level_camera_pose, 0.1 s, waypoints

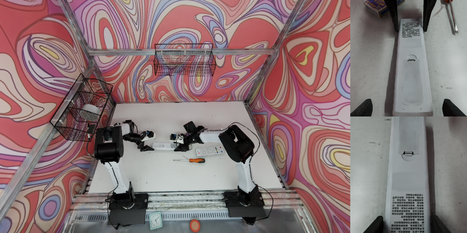R -4 872 459, -72 69 0, -1 -1 100, 50. L -153 842 463, 78 62 3, 0 5 -100, 76. Camera 891, -1 77 64, 100 1 0
R499718365428569500499499600050 L462711366578562503500505400076

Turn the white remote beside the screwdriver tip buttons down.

R500719364429571499499501600008 L462710363580560500501499400077
